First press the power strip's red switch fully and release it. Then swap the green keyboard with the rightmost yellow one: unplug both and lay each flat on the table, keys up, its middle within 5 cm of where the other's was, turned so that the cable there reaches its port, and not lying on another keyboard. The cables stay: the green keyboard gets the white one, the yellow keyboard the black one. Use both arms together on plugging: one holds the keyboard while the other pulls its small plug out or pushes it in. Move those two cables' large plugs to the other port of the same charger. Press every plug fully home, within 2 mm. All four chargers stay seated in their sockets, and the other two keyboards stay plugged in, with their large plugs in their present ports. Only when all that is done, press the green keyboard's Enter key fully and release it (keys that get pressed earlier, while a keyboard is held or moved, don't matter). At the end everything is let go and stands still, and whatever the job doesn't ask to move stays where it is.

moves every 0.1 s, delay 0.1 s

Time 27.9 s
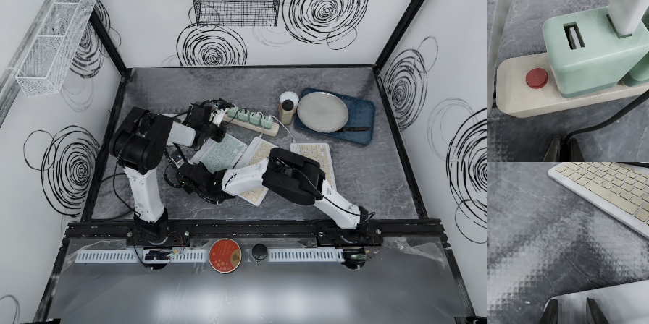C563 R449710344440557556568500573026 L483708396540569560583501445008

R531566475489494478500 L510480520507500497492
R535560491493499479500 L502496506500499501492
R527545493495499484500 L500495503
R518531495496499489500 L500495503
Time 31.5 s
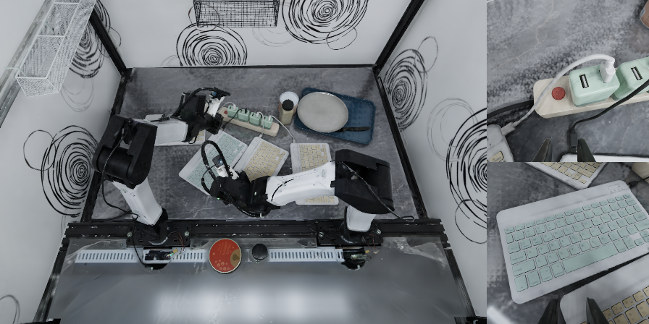C563 R490696332461566564584497555026 L479693395538568562585502447022

R569445549505530519500 L471511446468504515512
R564444554508529523500 L470511443465504516508
R561446562512526524500 L469502441465505516511
R559448566515524523500 L467495440466505515507
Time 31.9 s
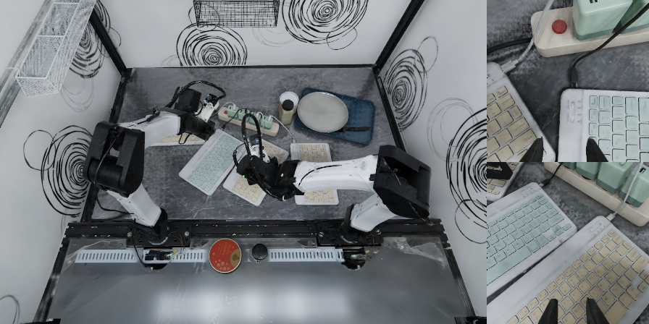C563 R516691345479568570596501528026 L471696382527589538584497446036

R557460564515519517495 L466493441468504515510
R554470561514515512495 L466494442470504515507
R541476555515509510500 L470500446477504512505
R529478552516505510500 L473505452484504508500
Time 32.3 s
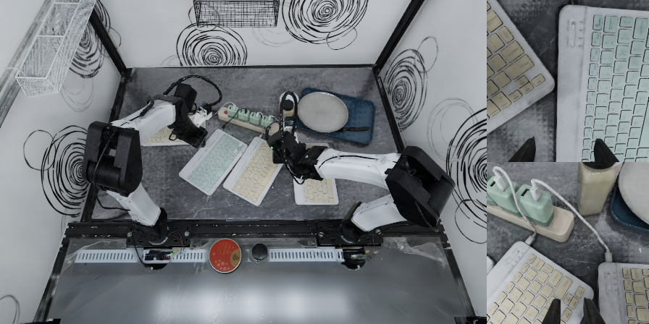C563 R541694361496568573600503503022 L461696368513599509584493446048

R512485543515501508500 L478512459489503505500
R503494536513499505500 L481515462491502503500
R501498525510498503500 L489508477496502501500
R503500519507498501500 L495501490
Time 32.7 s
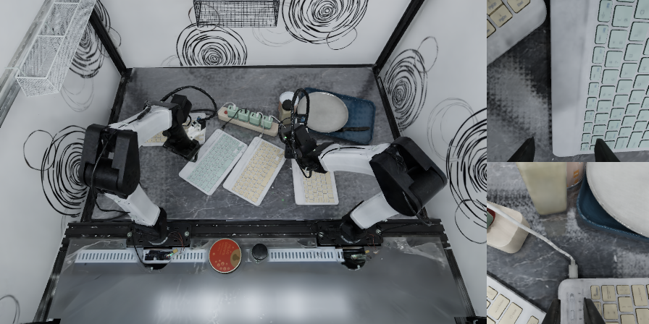C563 R551704367501573568600499499022 L454701355507600494584491447048

R499485520511500503500 L499496498502502499500
R493472523515500505500 L500494500503502499500
R500500500500500500500 L500500500500500500500
R500500500
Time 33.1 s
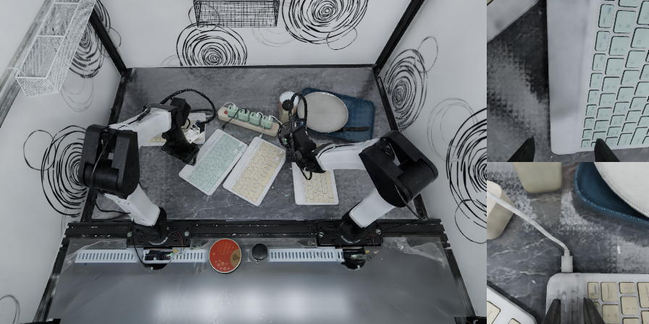C563 R553709366502576565600496501021 L453702354507599492584490447048

hold
hold
hold
hold
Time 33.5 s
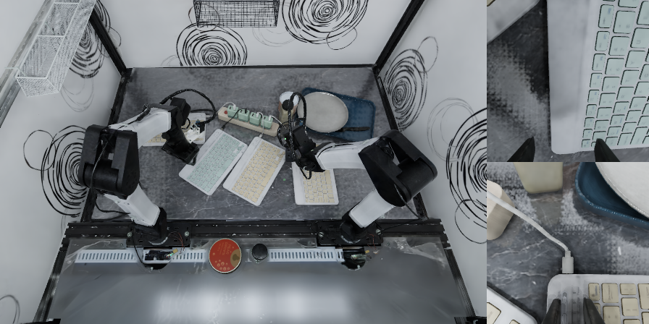C563 R552709366503576564600496501021 L453702354507599492584490446048

R499490500
R500482500 L500500499501501499500
R495472512510500506500
R490462525520501510500 L500501499
R493467524520501509500 L500501499501502499500
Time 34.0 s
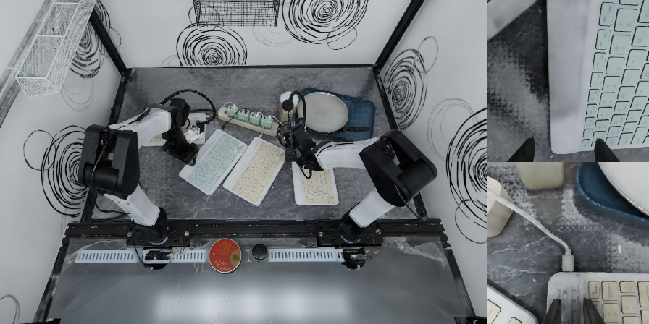C563 R552709366503578563600495501021 L453702353506599492584490447048

R497471521518501507500 L500501500502502499500
R497472520516501506500
R497471519515501506500
R497471519514502505500 L501497501
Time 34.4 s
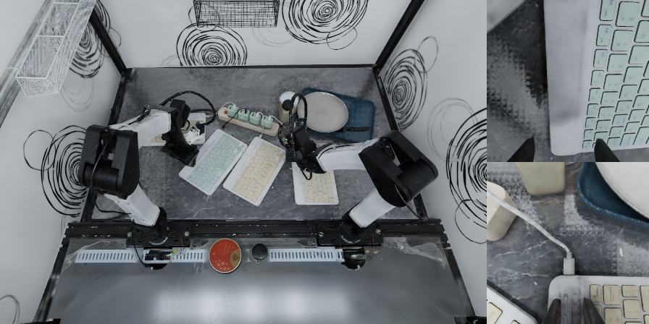C563 R552709367500575566600497502021 L453703353506599492583490446048

R496472518514502505500 L501497501
R497472518514502505500 L500498501
R497472518514502505500
R496472517513502505500
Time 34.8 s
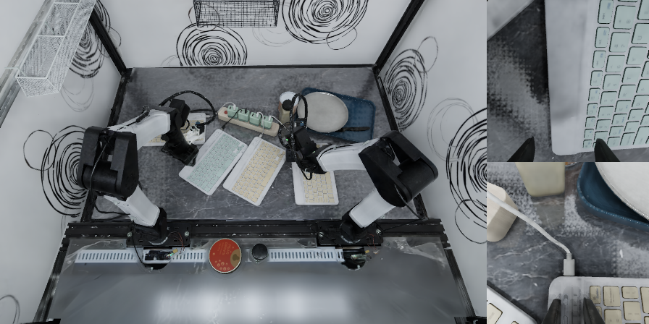C563 R552709367500574567600498502021 L453702353507600493583491445048

R496472517512502505500
R495475515511502505500
R495480512509501504500
R496488508506501502500
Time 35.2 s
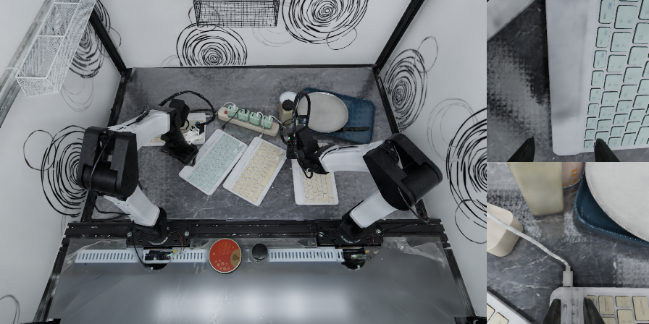C563 R552705370499569572600500501021 L453702353507600494583491445048

R497494505503500501500
R497497502
R498499501
R498500500
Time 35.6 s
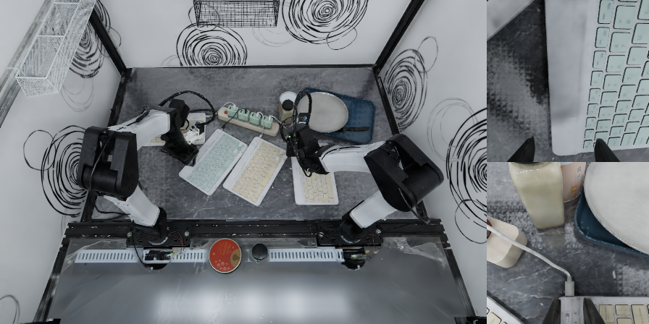C563 R552703371499567575600501500021 L453702353507600494583490445048

hold
L500506500
L501513500499501500500
L501517500
L501520501
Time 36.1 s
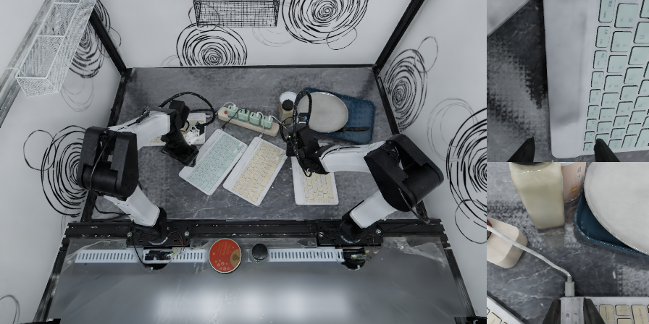C563 R552703371499566575600501500021 L453704353507600494583490445048

L501522501
L501522501
L501516501
L501511502
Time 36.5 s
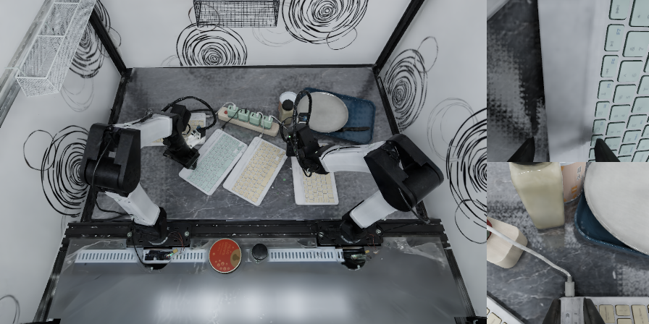C563 R552703371499566575600501500021 L453709353507600493583490444048

L501507501
L500506500
L500506499498500500489
L500506498498500501489
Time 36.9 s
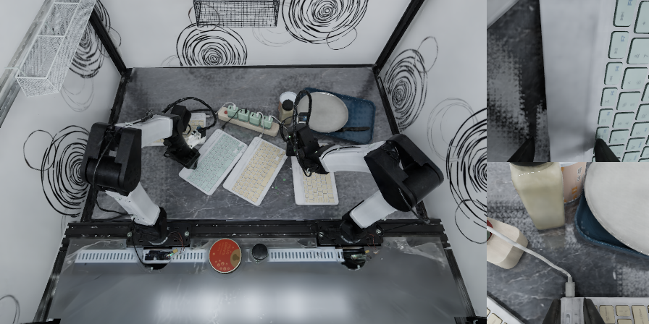C563 R552703372499566575600501500021 L453709354508600495582491444047

L500505498498500501493
L499504499
L499504499
L499504499
L499503499499500501488
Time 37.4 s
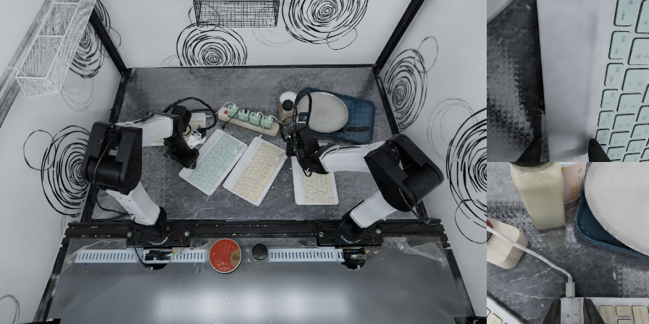C563 R552703372499566575600501500021 L453710354508600494582490444038

L499503499499500501488
L499503499499500501493
L498504499
L498504499
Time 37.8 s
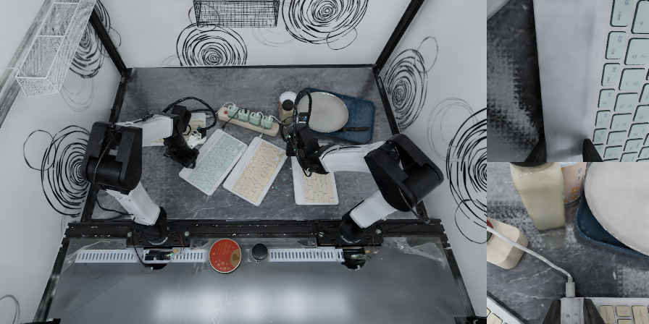C563 R552703372499566575600501500021 L454710353509599493582489445029

L498504499
L498504499500500502485
L498504499499500502485
L498504498499500502488
L498504498499500501488
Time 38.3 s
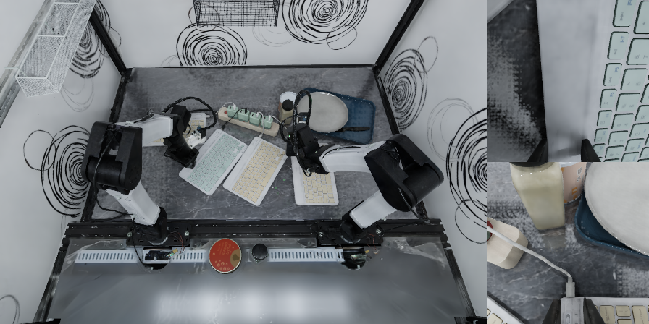C563 R552703372499566575600502500021 L453710354509599493583489445026

L498504498499500501488
L499504498
L498504498
L497494492497500502490
L496485487495500502490
L496475487495500502490
L496465486495501502490
L498462495499500501490
L502462506504500500490
L503470510506501499490
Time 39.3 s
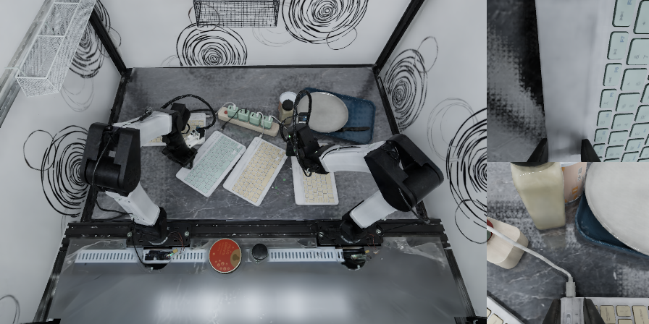C563 R552703372499566575600502500021 L452705351506599488583488445026

L503477509505500498490
L502481505504500498490
L503482504504500498490
L504482505505501498490
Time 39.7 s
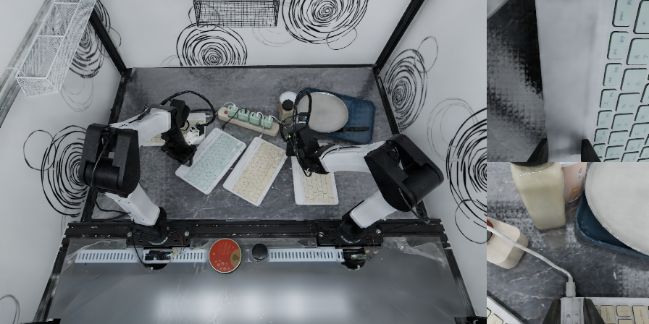C563 R552703372499566575600502500021 L452703352506599489583489445026

L504482506505501498490
L503484506505500498490
L502489504503500499490
L502496501
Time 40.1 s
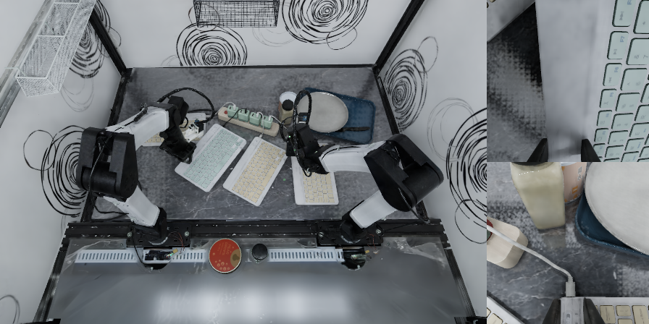C563 R552703372499566575600501500021 L452699353506600493583491445026

hold
hold
hold
hold
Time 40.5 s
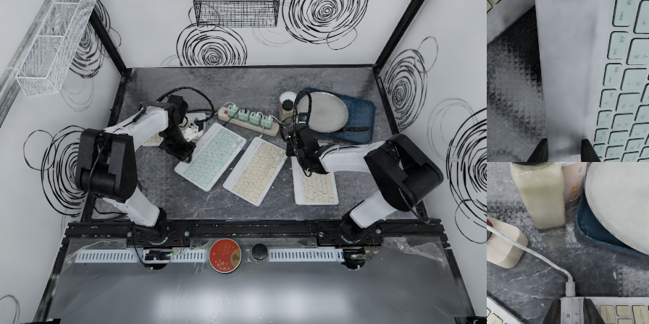C563 R552703372499566575600501500021 L452698353507600493583490445026

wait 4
L493500499499504499490
L484500498498508499490
L469499500498516499490
L456498502497523500490
L446498504497530500490
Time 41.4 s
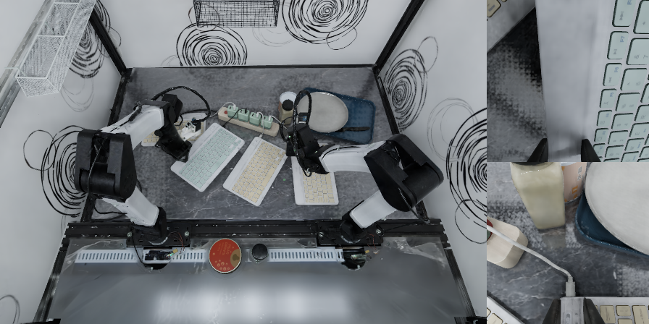C563 R552703372499566575600501500021 L448697354508599493578490439026

L441499504497537500490
L434500502497541502490
L431500500496544503490
L430501504498545503490
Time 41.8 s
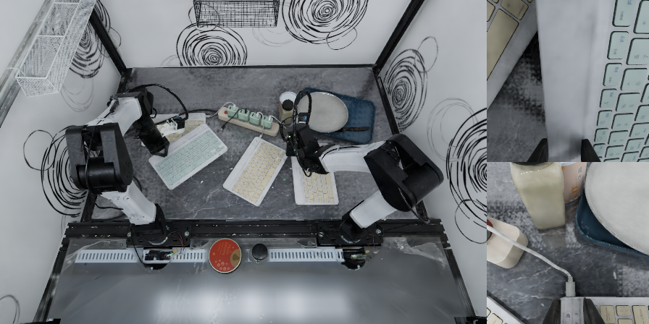C563 R552703372499566575600501500021 L429696359506600493559491420026

L430502507498546503490
L435506506498542503490
L441509503497539502490
L454516498495530501490
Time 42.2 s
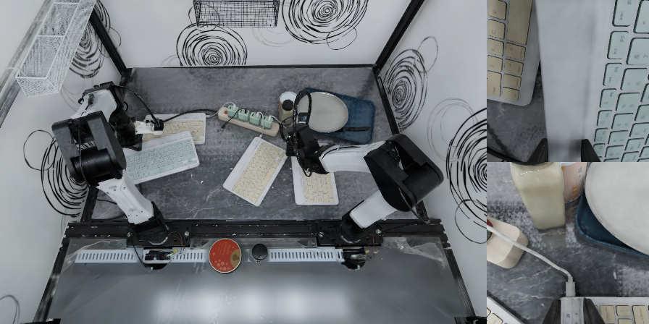C563 R552703372499566575600501500021 L408695365500600496527496404026

L464522495493522499490
L475524493493514499490
L481524492493509498490
L487521493494506499490
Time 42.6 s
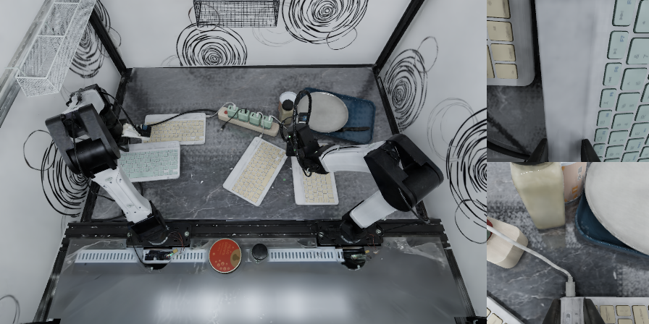C563 R552703372499566575600501500021 L398700367500600494507494400026

L491520495495504500490
L495520495496502501490
L496520494496501501490
L497521492495501500490
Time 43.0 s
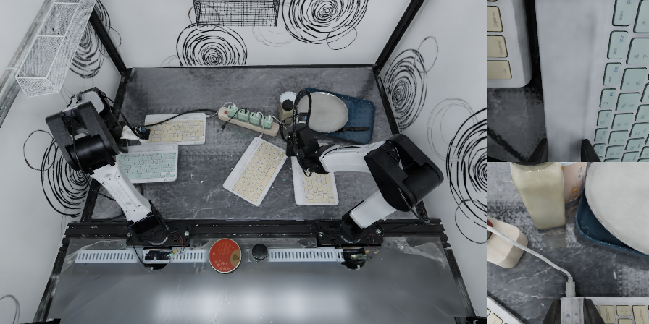C563 R552703372499566575600501500021 L395704368500600494504494400026

L499524489494501500490
L500521487494501499490
L501517486494501500490
L501513486494501499508
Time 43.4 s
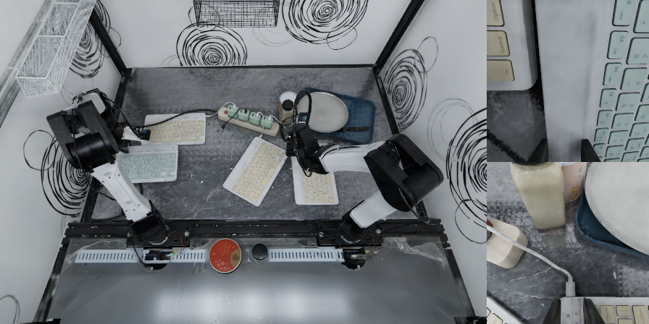C563 R552703372499566575600501500021 L395707369499600494504494400026

L502511486493501499500
L501510488494501499514
L501509489494501499507
L500509489494501500500
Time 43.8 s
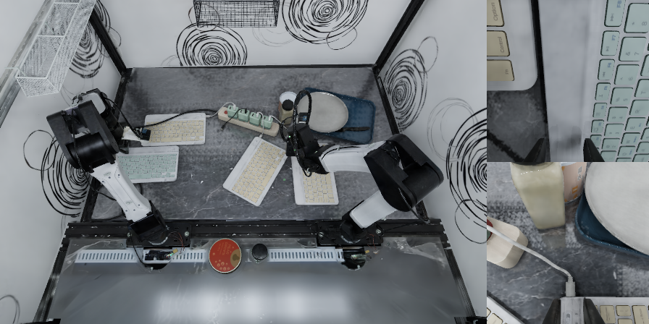C563 R552703372499566575600501500021 L395707369499600494504494400034

L501509489494501499500
L500509489494500499500
L500509489494500499500
L500509489494500499500
L501509488494501499500
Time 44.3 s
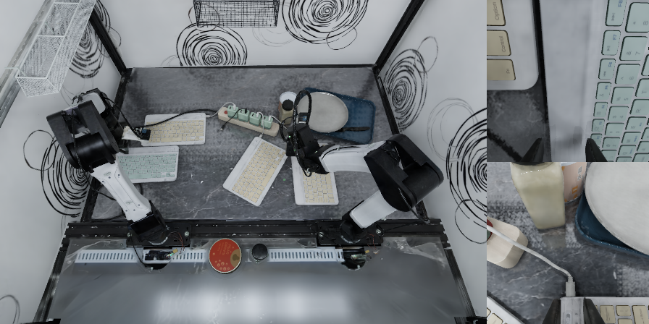C563 R552703372499566575600501500021 L395707369499600494504494400034

L501508489494501500500
L500505490496500500500
L500503492497500500500
L501503493
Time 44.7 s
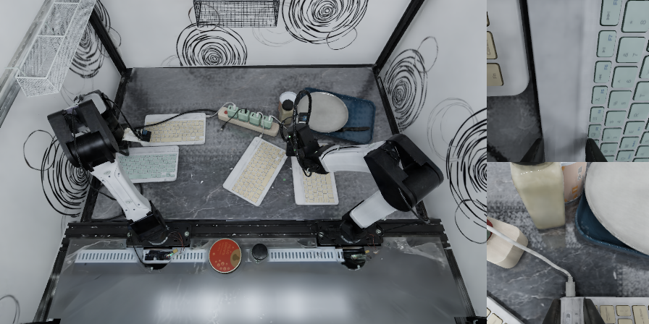C563 R552703372499566575600501500021 L395708368499600491504491400034

L501503494
L501502496
L501501497
L500501497
L501501497
L501501497
L500501497
L500501497
L501501497
L501501497
L500501497
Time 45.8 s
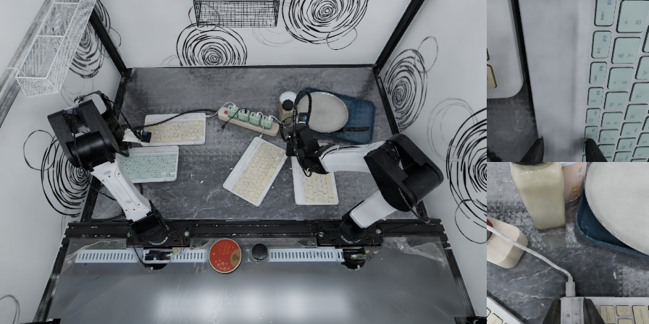C563 R552703372499566575600501500021 L395709367499600491503491400034

L501501497
L505484491498500499500
L509467485497500499500
L519448479
L525430482503500501500
L539427503517498498500
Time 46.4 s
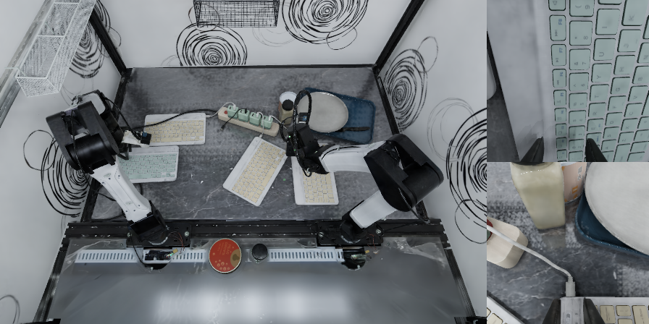C563 R552703372499566575600501500021 L398703361502599485503485401034

L553434520527495492500
L578450518528491479500
L596460511527488468500
L604464507527486462495
